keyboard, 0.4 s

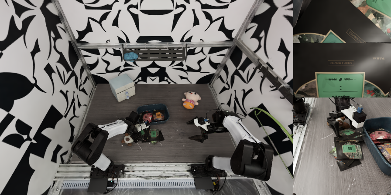R 257 698 310, -91 40 7, 7 0 100, 86. L -56 866 353, 33 94 11, 46 -6 -89, 77. Camera 883, 0 78 63, 100 0 0

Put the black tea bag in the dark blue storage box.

R> z2 L> d27 r19 s26 x1
